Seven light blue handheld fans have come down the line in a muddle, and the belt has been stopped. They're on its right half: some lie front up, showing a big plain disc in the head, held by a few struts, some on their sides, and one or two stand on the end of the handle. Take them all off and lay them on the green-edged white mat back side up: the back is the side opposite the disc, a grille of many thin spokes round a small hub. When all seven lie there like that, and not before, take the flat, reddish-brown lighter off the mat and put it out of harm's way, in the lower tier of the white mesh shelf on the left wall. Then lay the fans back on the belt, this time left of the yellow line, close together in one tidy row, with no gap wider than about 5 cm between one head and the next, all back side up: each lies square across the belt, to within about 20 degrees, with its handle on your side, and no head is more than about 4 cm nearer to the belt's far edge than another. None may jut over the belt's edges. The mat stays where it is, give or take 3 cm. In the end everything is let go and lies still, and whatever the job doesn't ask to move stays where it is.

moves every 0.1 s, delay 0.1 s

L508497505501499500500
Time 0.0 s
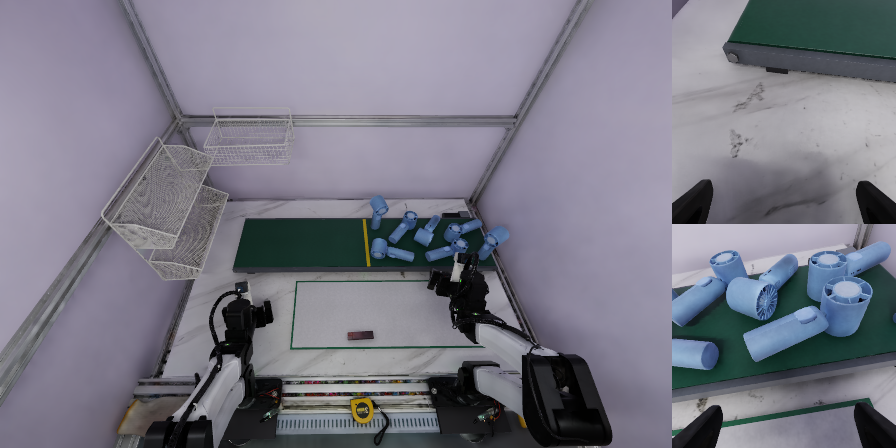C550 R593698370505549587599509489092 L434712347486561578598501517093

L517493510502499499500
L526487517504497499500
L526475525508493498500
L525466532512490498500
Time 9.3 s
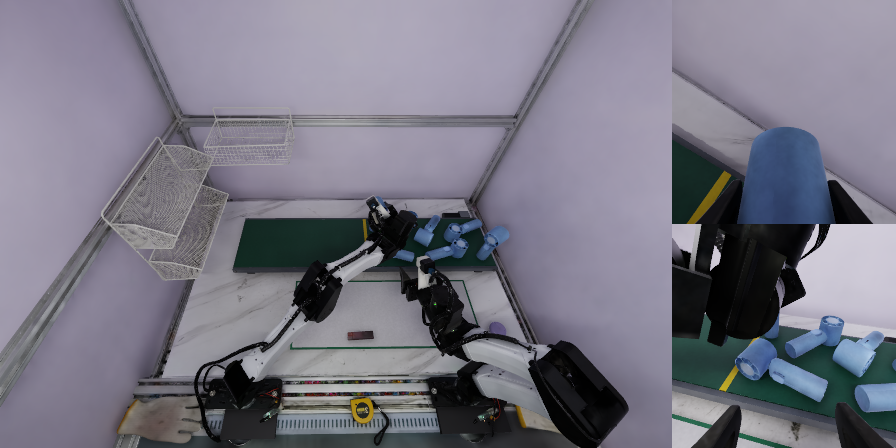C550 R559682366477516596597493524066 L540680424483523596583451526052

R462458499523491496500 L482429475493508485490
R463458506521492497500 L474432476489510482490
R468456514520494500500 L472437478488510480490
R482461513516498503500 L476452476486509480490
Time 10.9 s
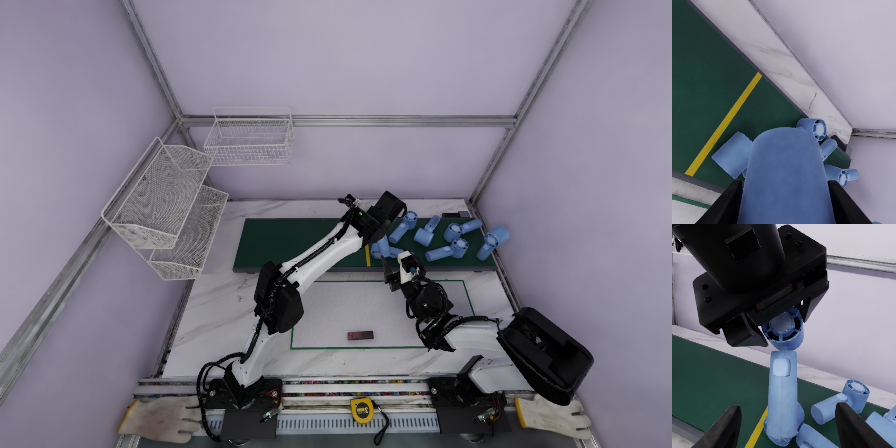C550 R544669369466493594593481532066 L534664395518568571565438544052

L497469485501501494490
L497465485501501494490
L497461485502501493490
L497461488503501493490
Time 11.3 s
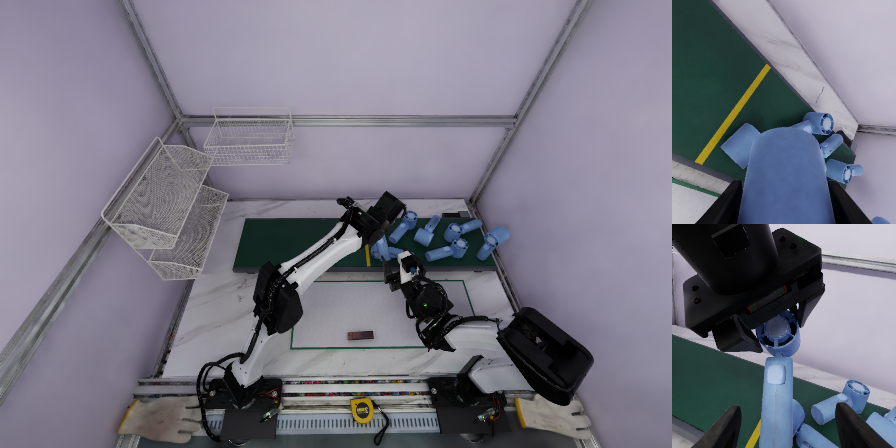C550 R544669369466493594593481532066 L533665393519572567564440547052

L499462491505500493490
L499462493506500494490
L499464495506500494490
L499464495506500494490
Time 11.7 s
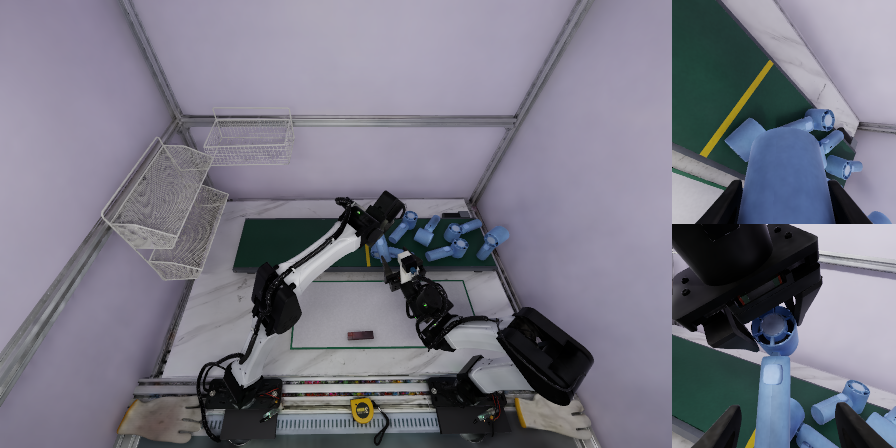C550 R544669369466493594593481532066 L533664391519573566564440548052

L500464495506500494490
L500467496506500495490
L501475497505500496490
L501490499
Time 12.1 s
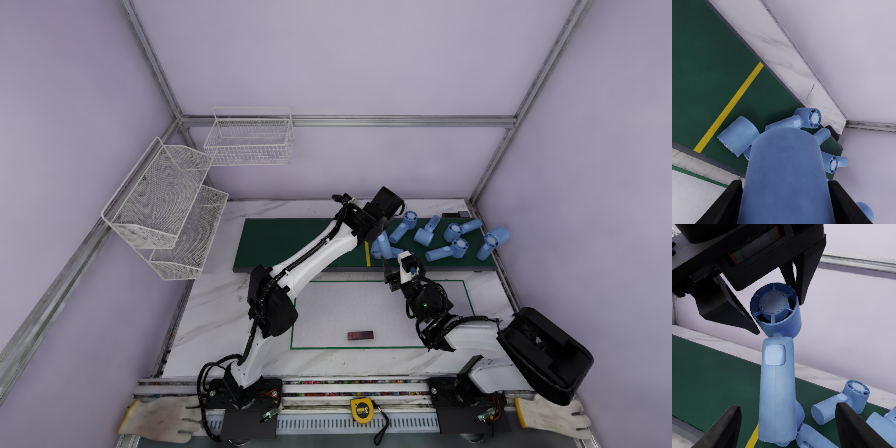C550 R544669369466493594593481532066 L532656390523569568561435545052

L501502501
L501507503
L500507503
L500507503
L501507503
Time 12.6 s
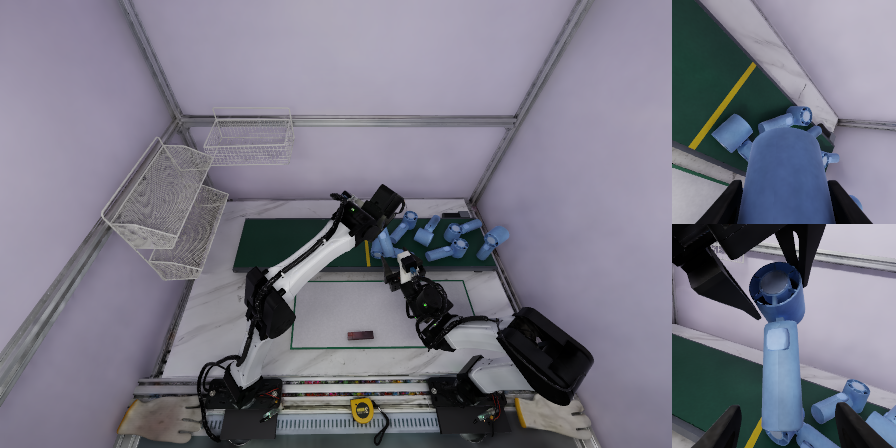C550 R544669369466493594593481532066 L532653389524568569560433544052

L501507503
L501507502
L501508502
L501508501
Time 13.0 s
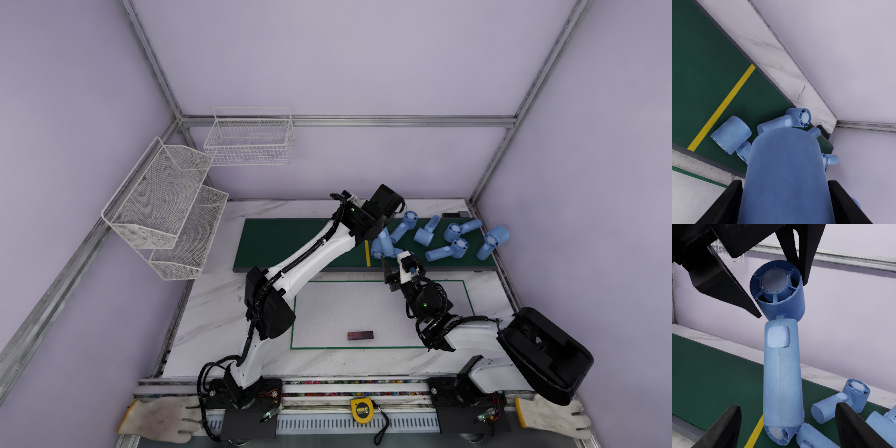C550 R544669369466493594593481532066 L532653390524567570560433544052

L501508501
L501509501
L500507500
L500504500
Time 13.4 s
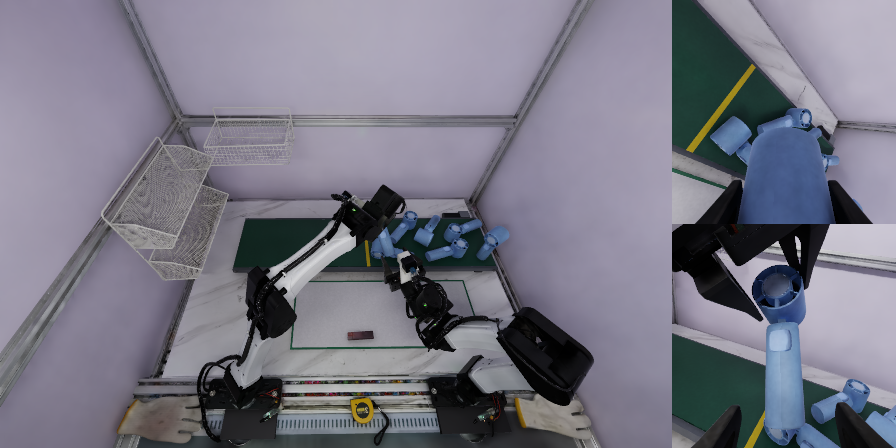C550 R544669369466493594593481532066 L533654390523568570560434544052

hold
hold
hold
R500499497498497503500
R499498495497493506500
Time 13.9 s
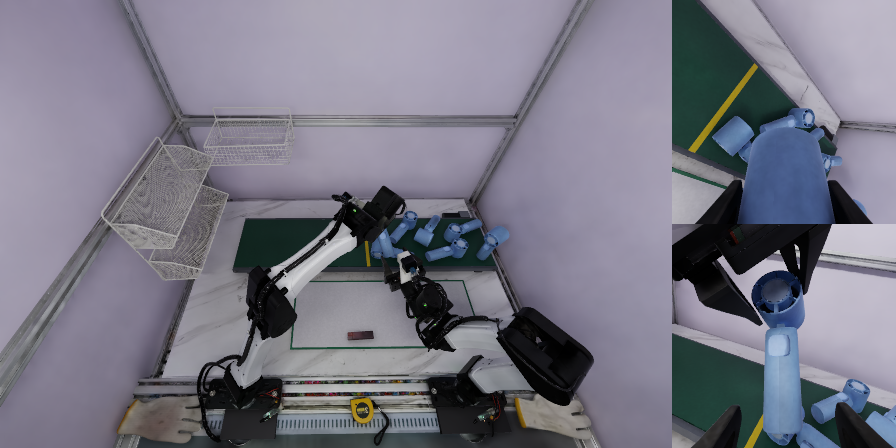C550 R544669369466493594593481532066 L533655390523568570561434545052

R498496491494488511500
R498497489492484515500
R497501487489481517500 L494494496500502497490
R495506485488479518500 L488490492500504495490
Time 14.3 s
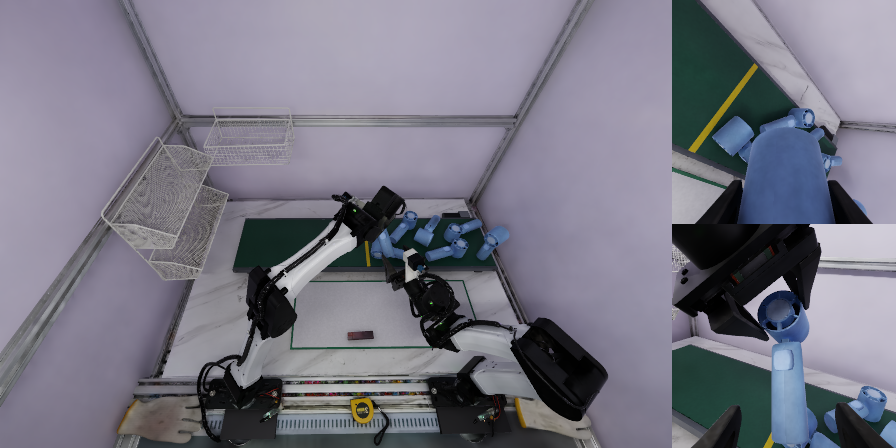C550 R544664367458490590591492542066 L533655390523568570561434545052

R493510484487479517500 L478481485500507490490
R493510483487479516500 L471462480502510484490
R494507485489482514500 L472449484505509481490
R495505485490483513500 L475443484507511479490
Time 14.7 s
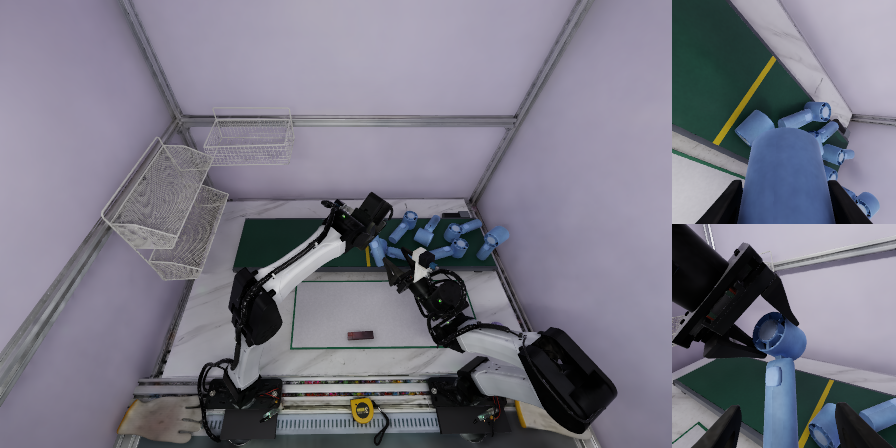C550 R543664364444490582582510557066 L525658386527571565560435546052

R495504485490484513500 L479450481506513479490
R496503485491485513500 L482463479504514482490
R497499484490483514500 L481465477504516480490
R497496482490481516500 L483463474505519477490
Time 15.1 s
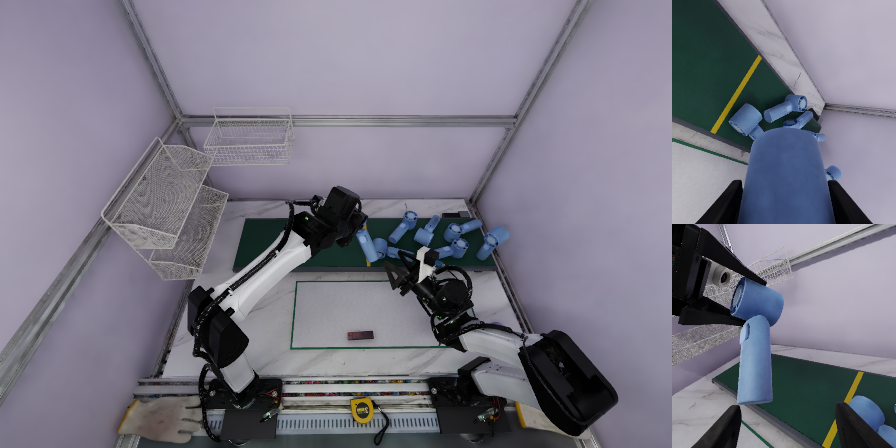C550 R542664362434490574571525566066 L515648381543563565551424541052

R497496481488479516500 L486466472505521476490
R495496479486478516500 L493466471507523475490
R494498478484477514500 L503471471508525475490
R494498478483477513500 L509477471508527475490
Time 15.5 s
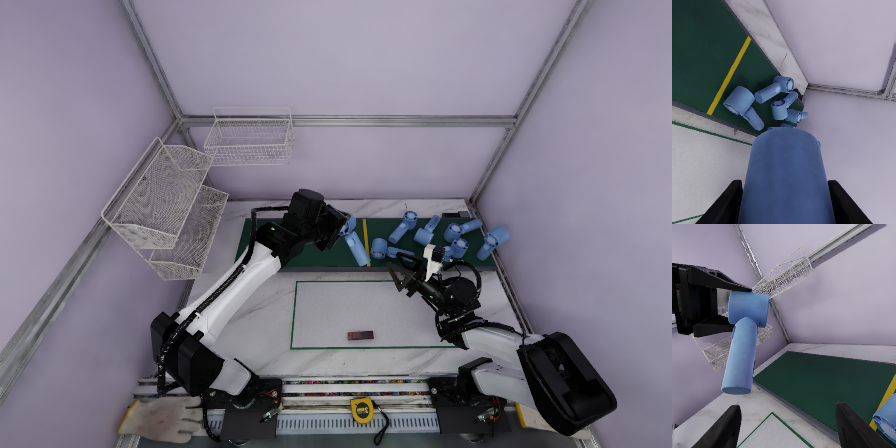C550 R541662358423486563553542574066 L507644375561554559540416536052

R495498479482476511500 L514481472509528476490
R495496479481476510500 L517482472510528476490
R495495480480476508500 L520483471512528475490
R494494480480476507500 L521483471512528475490
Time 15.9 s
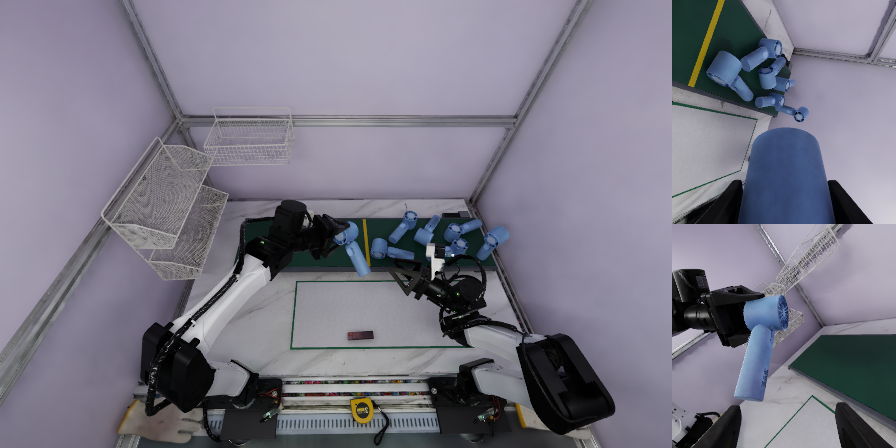C550 R540660353413487547531560574066 L508648369579541545530409529052

R495496481479477504500 L520482472513527475490
R496498481478477503500 L519481473513527475490
R496499482477477502500 L518483475513526477490
R496502483477478501500 L515488476511524480490
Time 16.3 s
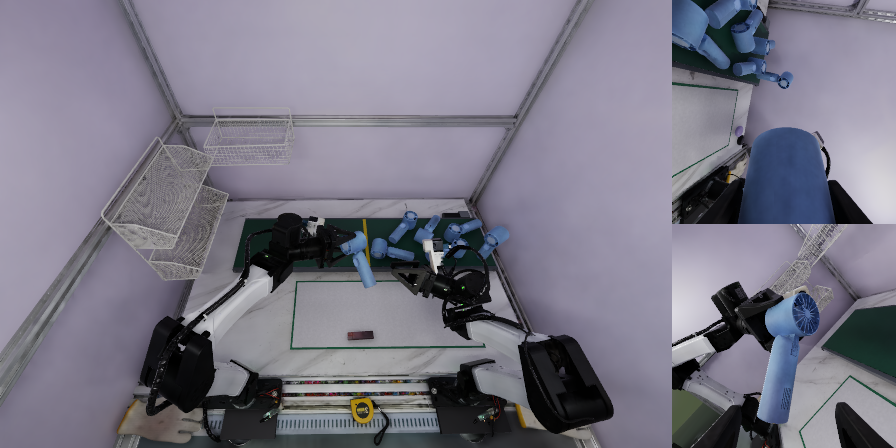C550 R539657348405488529512573568066 L514651364593522529516403520052

R497503487482483500500 L509486480510519484490
R497502487483484500500 L506485480510517486490
R497500488485486500500 L505485481509516487490
R498500490485487500500 L504490482508514489490
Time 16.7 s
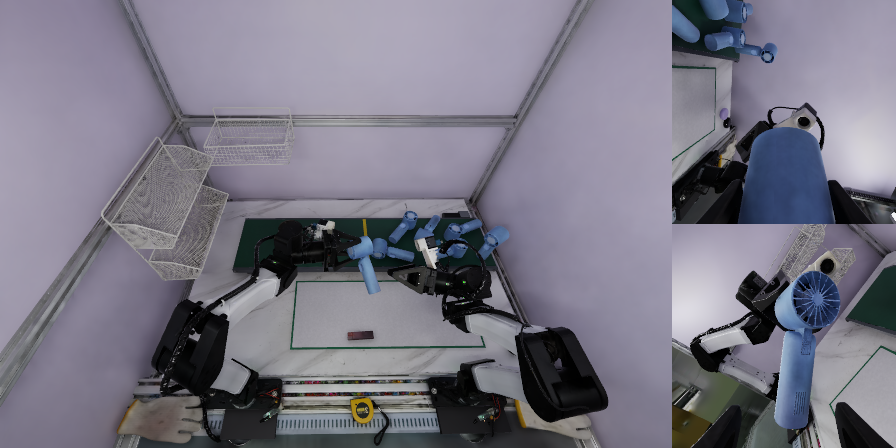C550 R538656344401491513500583556066 L517651361598507516505401514052

R496500493489490500500 L501491484506512491490
R494500495491493500500 L498488486505510493490
R493500497493496500500 L496486487505509494490
R492501498494497500500 L494488489505508495490
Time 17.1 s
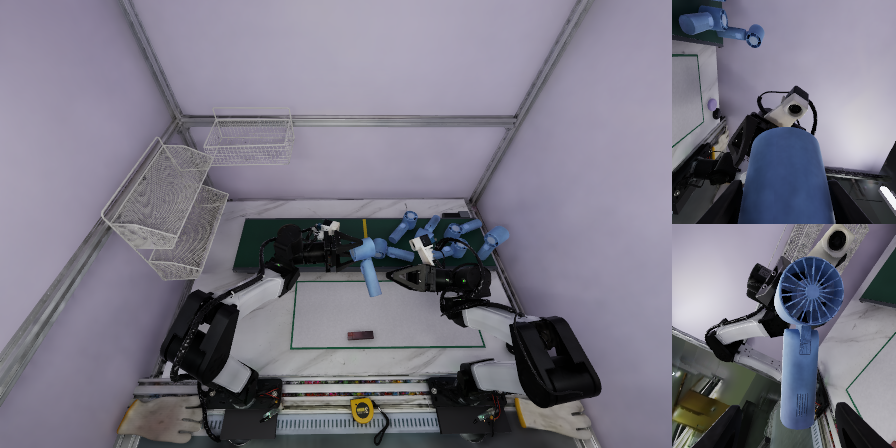C550 R537655342400492504495588548066 L519650359600499508498401511052

R493502499494498500500 L494492491504506497490
R496503501494499500500 L495496493502505498490
R498505503494500500500 L497498493502504499490
R499505503495501500500 L497499494502504500490
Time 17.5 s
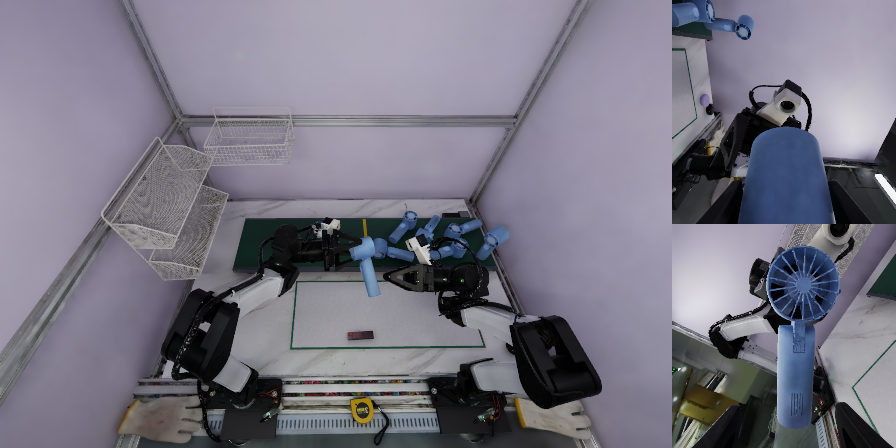C550 R535654341400492501493588547065 L518647358600496505496401509052

R499505503496501500500 L497500494501503500490
R499504503496501500500 L497500495501503500490
R499504503496501500500 L497500496
R499504503497501500500 L498500496
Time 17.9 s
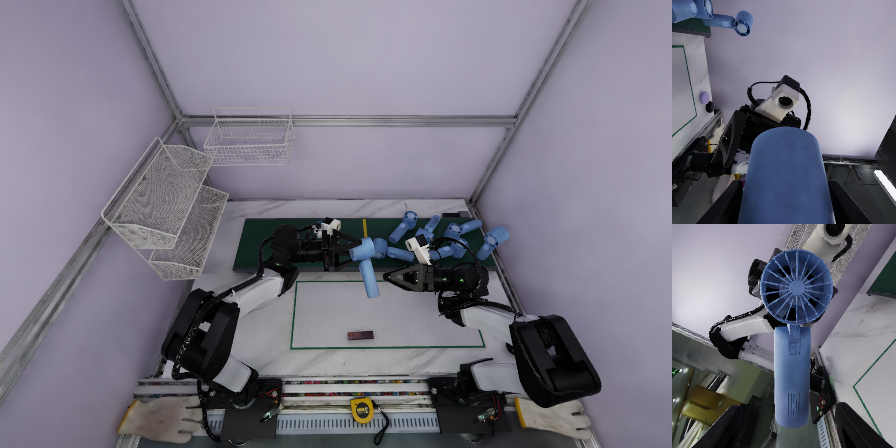C550 R535654341400492500493589545065 L518647357600496503496400508052

R500503503 L499500497
R500502502
hold
hold
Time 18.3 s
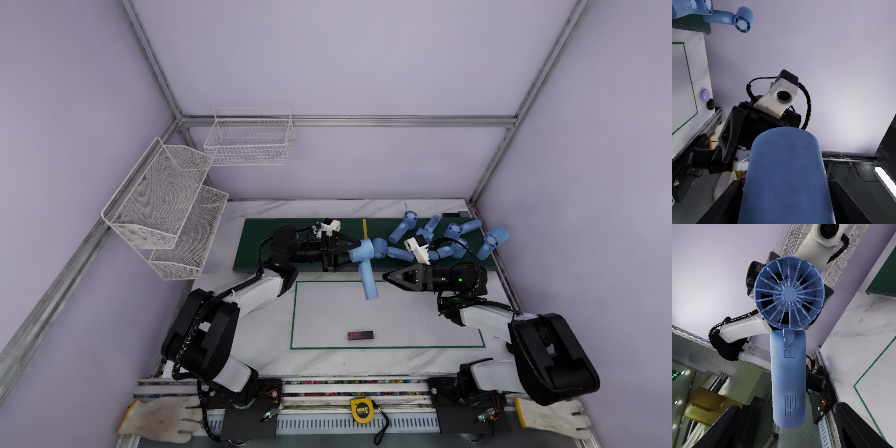C550 R535655341400492501493590544065 L517648356600496501496400508052

hold
hold
hold
R497502496
R493504493500499499500
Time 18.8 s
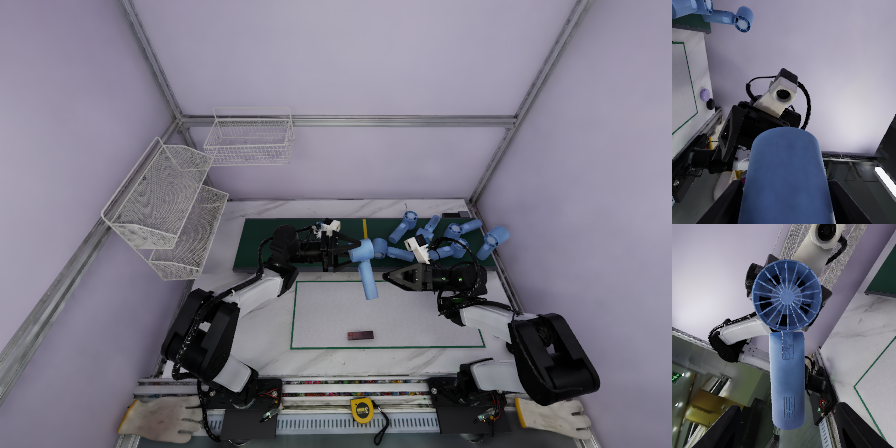C550 R535655342400492502493590543065 L517648356600496501496400508052

R485504491
R479503491
R471502494
R466501499
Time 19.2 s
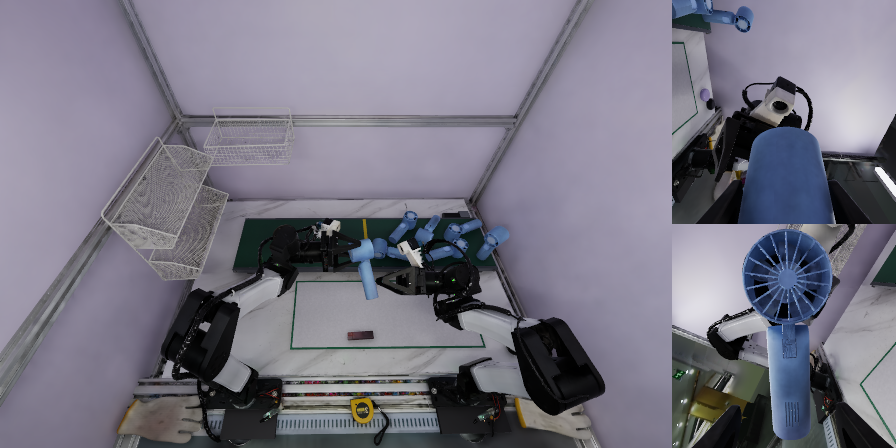C550 R529656338400492499492591541065 L517648356600496501496400508052

R468498503502502500500
R472494508504503500500
R483496510504504500500
R491496508503503500500
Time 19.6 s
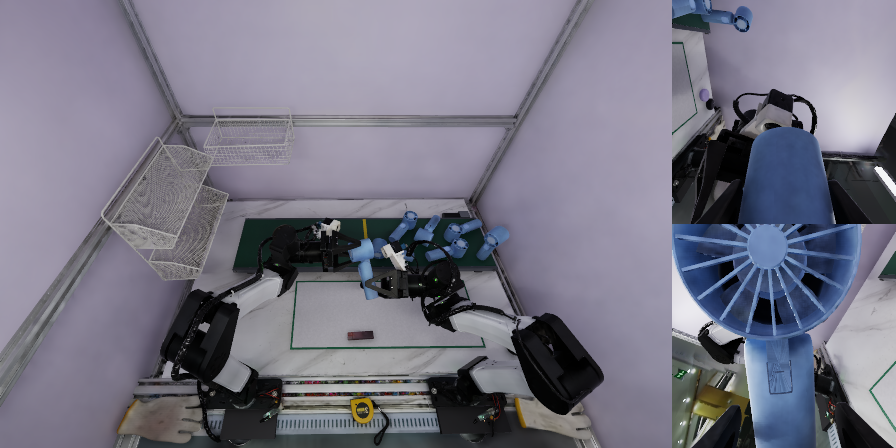C550 R519657337400493498493592539065 L517647356600496501496400508052

R497496505504502501500
R498494503504501501500
R498494501505500501500
R498493500505499501500
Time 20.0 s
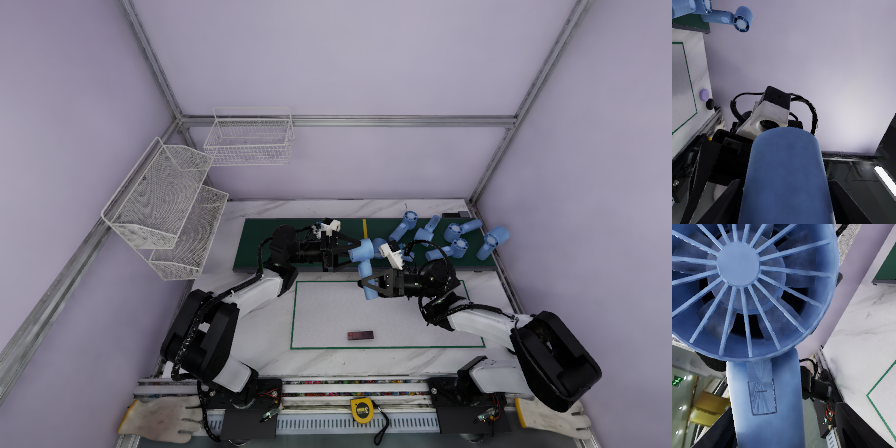C550 R518658338400494501495592539065 L517647356600496501496400508052

R499493500504499501500
R499495500503499501500
R500498499502499501460
R500499498501499501460
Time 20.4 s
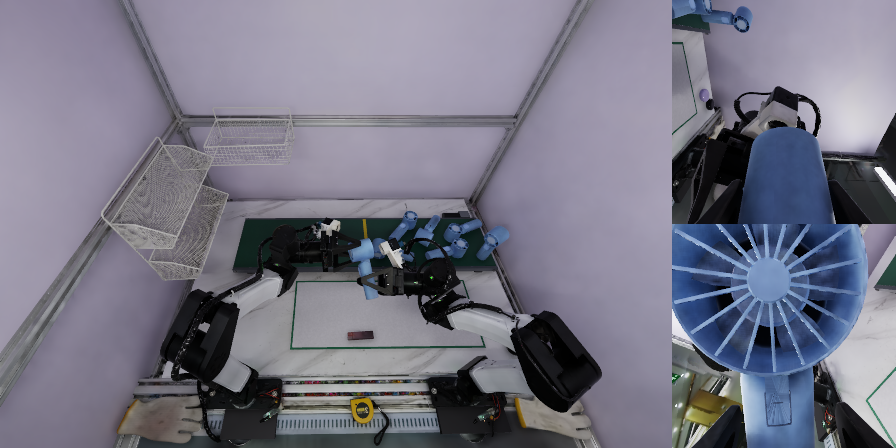C550 R517656339400493501494591542056 L517647356600496502496400508052

R500499498501499501475
R500501499499500500487
R500501499499500500488
R500501499499500500488
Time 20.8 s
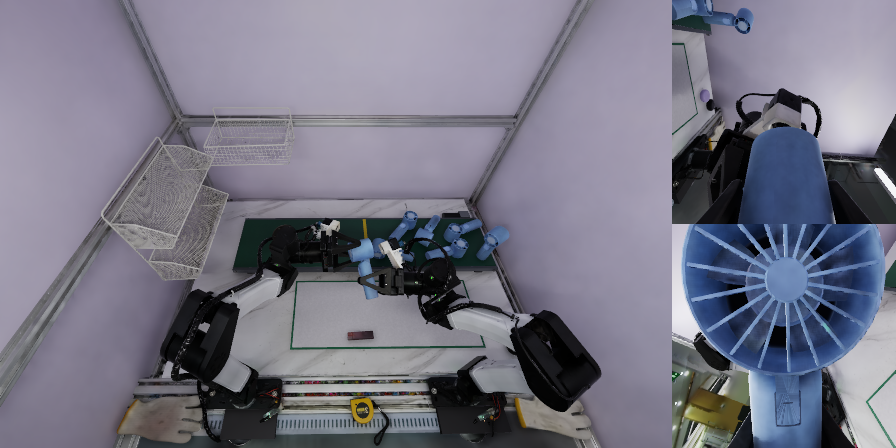C550 R517656339400493501494590543034 L517648356600496502496400509052

L500500500501501500523
L499500500501501500523
L498500499500501500516
L497501500
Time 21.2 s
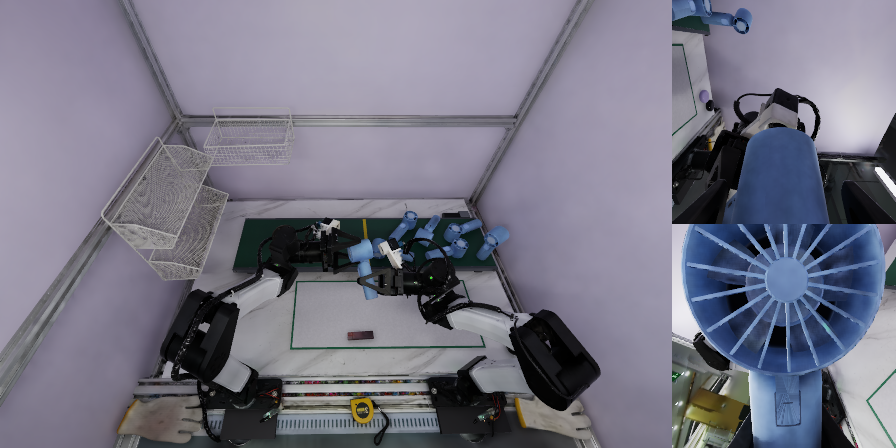C550 R517656339400493500494590542034 L517647356600495502495400508073

R513501501501502499490 L491502500
R524503504501503498490 L486504500
R531511511502509496490 L480505499
R533519518502514493490 L476504498
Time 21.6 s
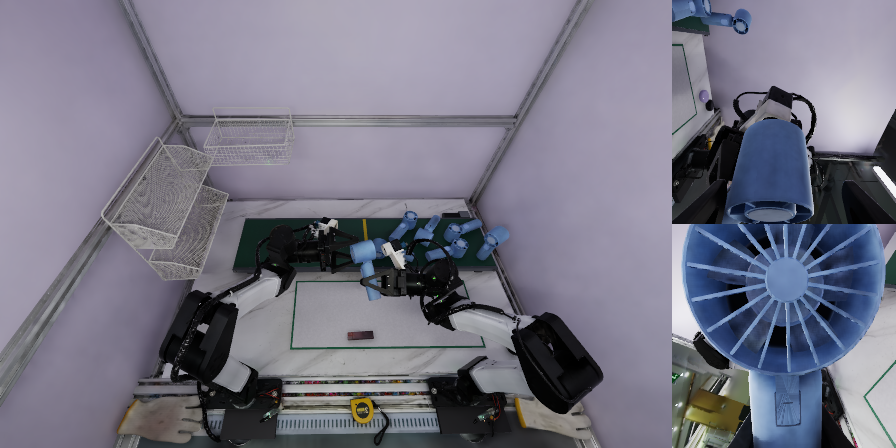C550 R520657339400494502495591542034 L515647357600495503495400508073

R525521516502513492490 L480504497
R523523519503515491490 L482506496
R524525523504518490490 L482509496498503501500
R521521520504516491490 L484510496497503502500
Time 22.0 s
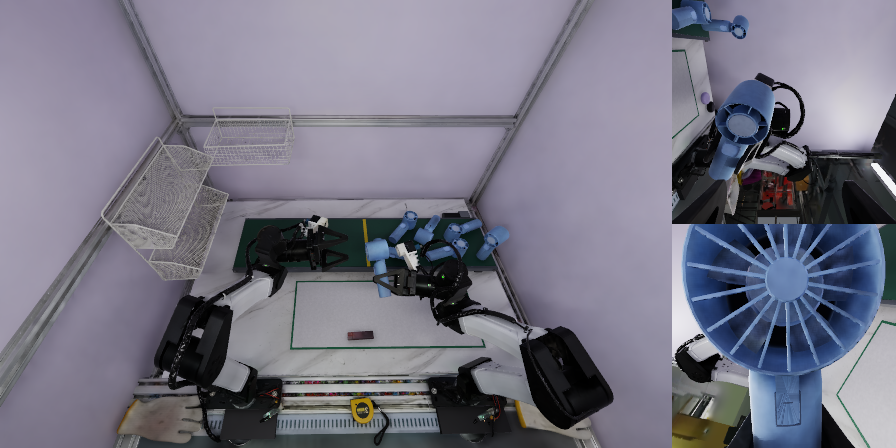C550 R528664344401501516508591541034 L508646357600494504494400505073

R523523522504517489490 L490509496497503502500
R525524523505518488490 L496507496497503502500
R522519519505515490490 L499508496497502501500
R526521517504515487490 L499509498497502501500
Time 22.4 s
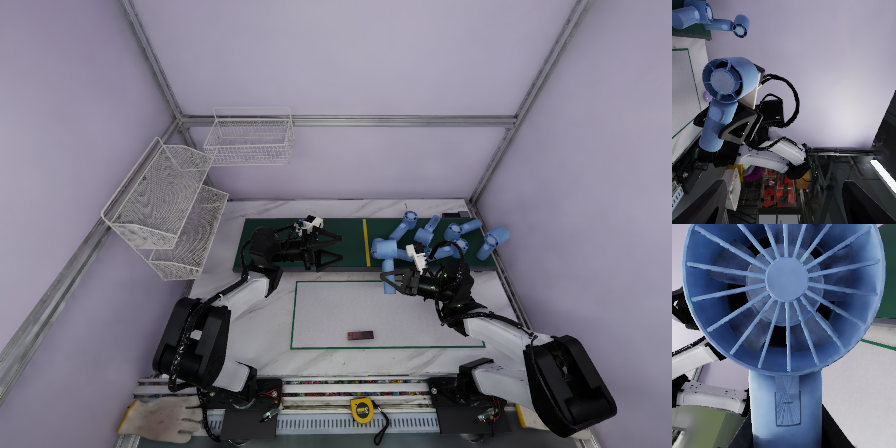C550 R535672351406511533524589538034 L505645356600494503494400505073

R530521516504516484490 L499510499496502501500
R526515512504513487490 L499510499496502502500
R529517510503512484490 L499510500496501502500
R533522508500511480490 L499509501496500502500
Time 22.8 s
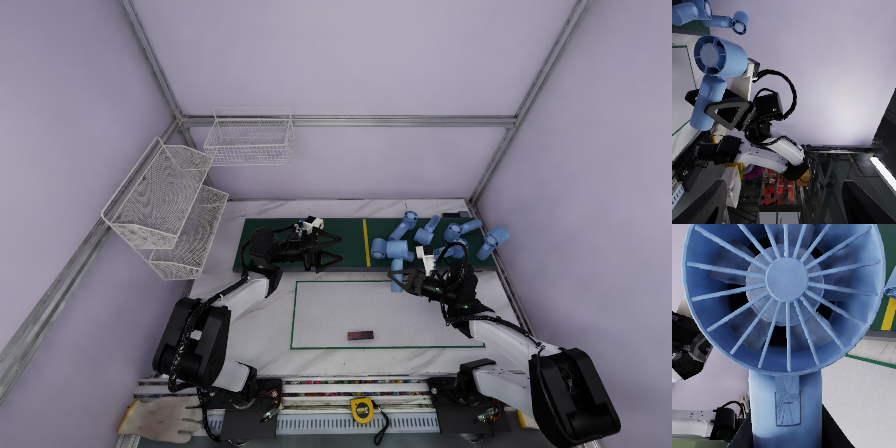C550 R542678355414522546540585533034 L505646356600494501494400505073

R541522505499511476490 L499508502
R543518503498510474490 L500505502
R542513500498507473490 L500503502
R542513496496505473490 L500502501
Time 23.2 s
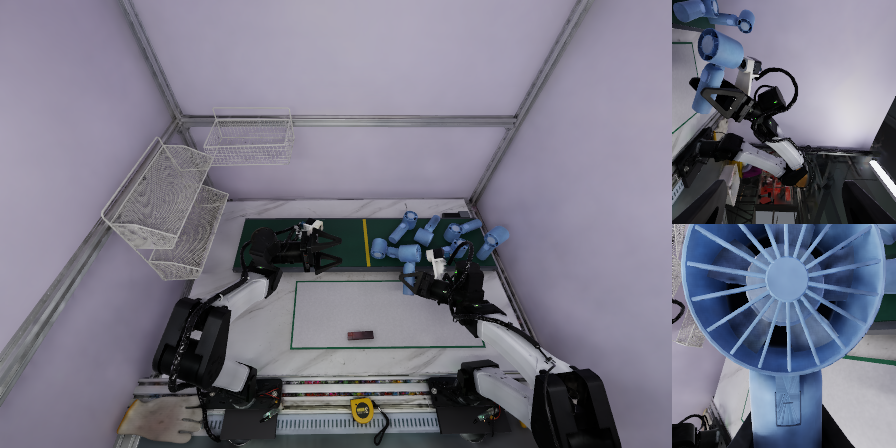C550 R554685357428542555561576523034 L505647356600496502496400508073

R542514491493504472490
R542513487492503472490
R541511485491501472490
R542510483491500473490
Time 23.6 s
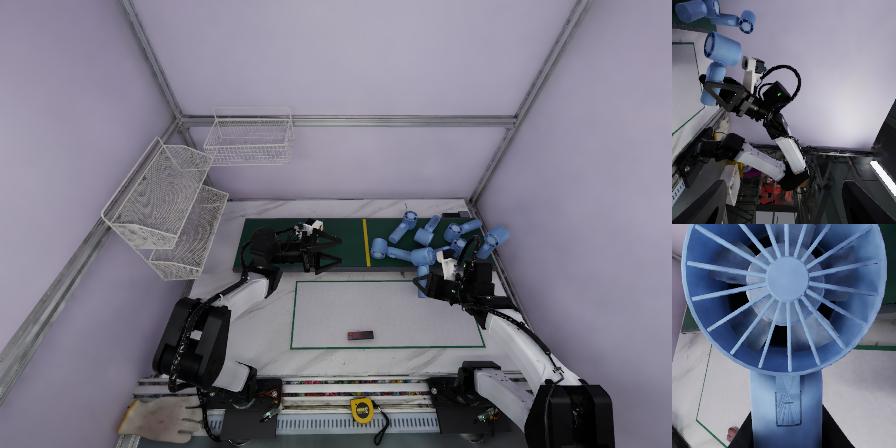C550 R567690356445563556580558513034 L505648356600496502496400508073

R542510483490500473490
R542511482490500473490
R542513482489501473490
R544515483489501473490
